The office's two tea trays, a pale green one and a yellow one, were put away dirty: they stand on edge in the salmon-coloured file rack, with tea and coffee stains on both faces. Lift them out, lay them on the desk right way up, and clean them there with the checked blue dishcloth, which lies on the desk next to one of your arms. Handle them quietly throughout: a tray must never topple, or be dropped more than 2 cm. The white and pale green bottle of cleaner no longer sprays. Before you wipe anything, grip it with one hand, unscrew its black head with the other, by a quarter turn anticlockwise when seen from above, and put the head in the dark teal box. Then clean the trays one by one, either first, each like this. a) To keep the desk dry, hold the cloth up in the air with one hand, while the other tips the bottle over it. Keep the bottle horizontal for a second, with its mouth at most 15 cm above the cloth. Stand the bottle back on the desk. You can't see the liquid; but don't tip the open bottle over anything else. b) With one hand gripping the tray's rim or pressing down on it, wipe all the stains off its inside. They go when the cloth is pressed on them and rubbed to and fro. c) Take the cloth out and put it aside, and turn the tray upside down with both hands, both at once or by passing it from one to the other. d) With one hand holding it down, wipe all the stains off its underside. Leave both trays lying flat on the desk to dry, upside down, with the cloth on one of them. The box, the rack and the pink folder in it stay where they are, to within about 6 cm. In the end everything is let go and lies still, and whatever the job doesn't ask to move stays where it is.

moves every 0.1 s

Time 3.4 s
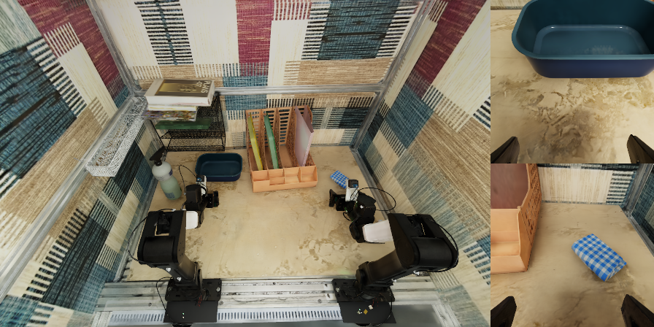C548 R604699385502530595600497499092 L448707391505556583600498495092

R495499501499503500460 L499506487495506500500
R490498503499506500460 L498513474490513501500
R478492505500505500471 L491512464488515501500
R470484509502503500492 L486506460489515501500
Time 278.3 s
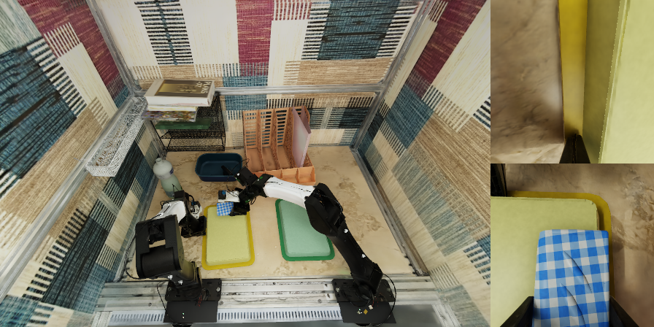C548 R477711371437577496490497599059 L449719344528596504596472509000

R509509463502506493490 L500508494
R509510453498504493490 L500508494
R507512446496503492490 L500508494
R507512447495502493490 L500507494
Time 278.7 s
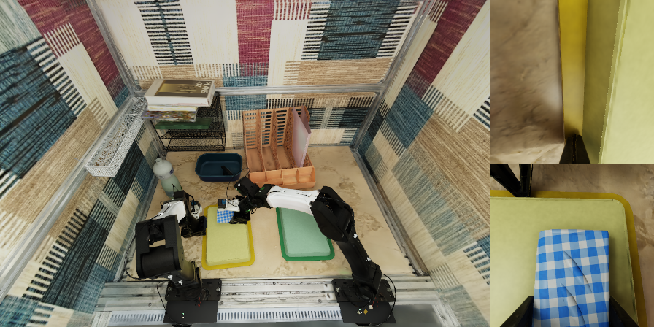C548 R478711362437578501493493600059 L449719344528596504596472509000

R508512446495501493490 L500507494
R509513443494500493490 L500508494
R510513449494500493490 L500508494
R511512454494498492490 L500508494
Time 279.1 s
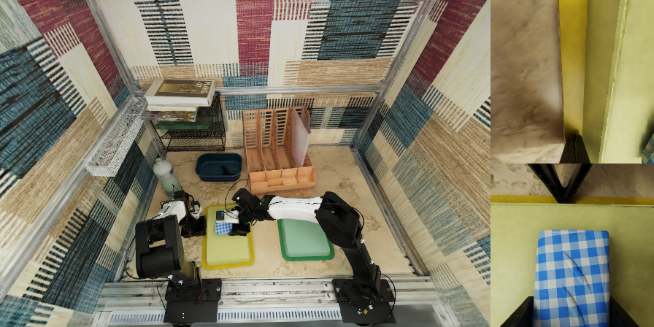C548 R477711348438578500493494600059 L449719344528596504596472509000

R513513460493496492490 L500508494
R515512480493495492490 L500507494
R516512496492494491490 L500507494
R517512511492494490490 L500508494
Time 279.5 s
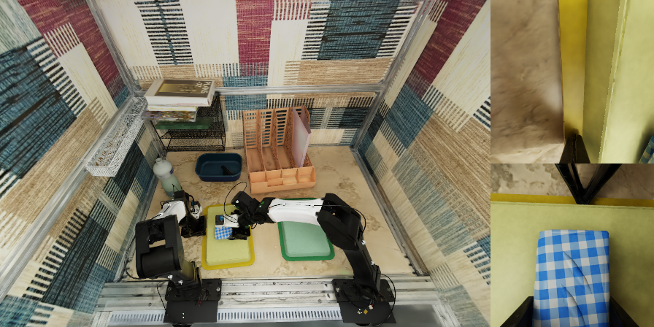C548 R477711344439579497490495599059 L449719344528596504596472509000

R517514527494497490490 L500508494
R517515536496499491490 L501507494
R517514547499502492490 L501507494
R517513553500503493490 L500508494
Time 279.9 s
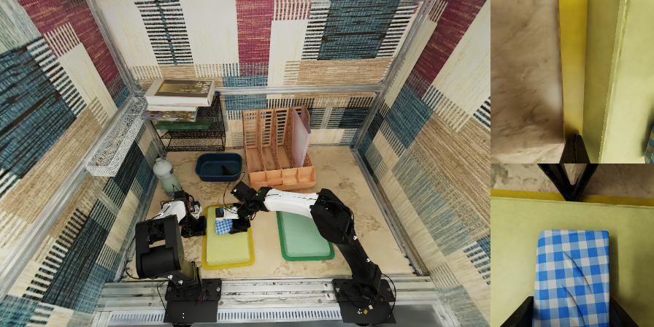C548 R477711352441579487482503598059 L449719344528596504596472509000

R516512549501504493490 L500508494
R517512549501505493490 L500507494
R516511549501505492490 L500507494
R515512542501504492490 L500508494
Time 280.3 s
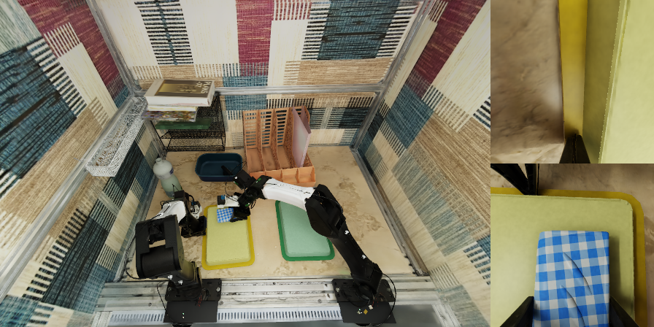C548 R477711363440579487484504599059 L449719344528596504596472509000

R510509540503506495490 L500508494
R505506534504506497490 L500508494
R499502521506507500490 L500507494
R495498510508507503490 L500508494
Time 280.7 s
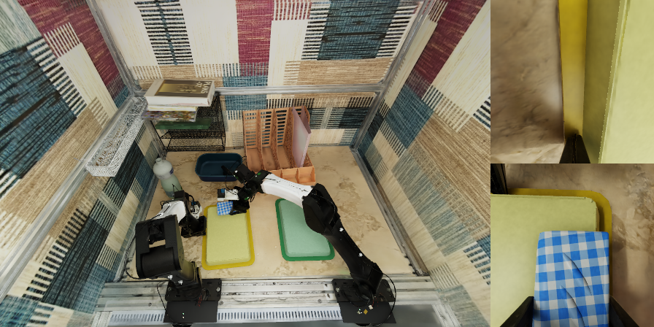C548 R477711372439579490487502599059 L449719344528596504596472509000

R502502491506507500490 L500508494
R508505479505506497490 L500508494
R511508468502505494490 L500508494
R512504460498502494490 L500507494
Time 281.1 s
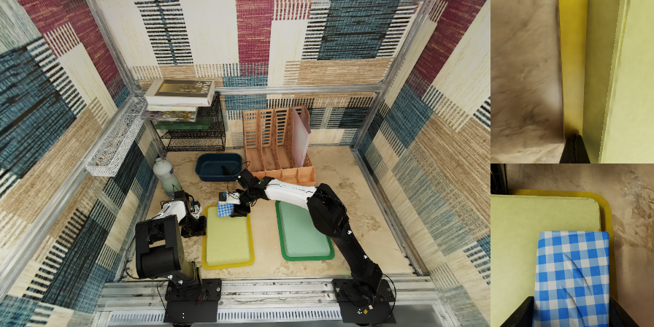C548 R478711369437578499491494599059 L449719344528596504596472509000

R512499456494499495490 L500508494
R511483465493499500490 L500508494
R510467476494499505490 L500508494
R521463485495502506490 L500508494
